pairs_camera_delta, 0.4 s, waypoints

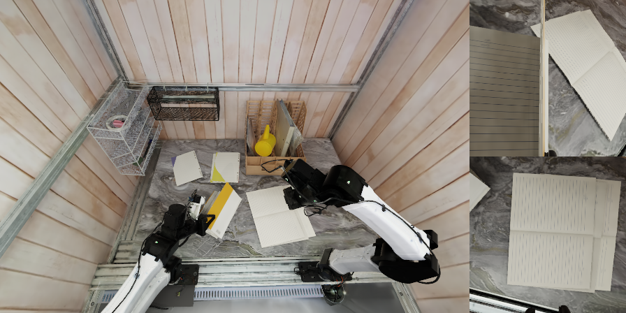R 194 140 648, -13 27 95, 96 -22 19, 17. L -93 251 770, 69 -8 72, 72 -1 -69, 1. Camera 884, 1 -63 -77

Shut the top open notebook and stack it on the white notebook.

R: position x=+0 y=+0 z=+0 rotation rx=+0.1 ry=+0.1 rz=+0.0 grip=-1 | L: position x=-27 y=+8 z=+29 rotation rx=-8.9 ry=+8.2 rz=-10.8 grip=-1
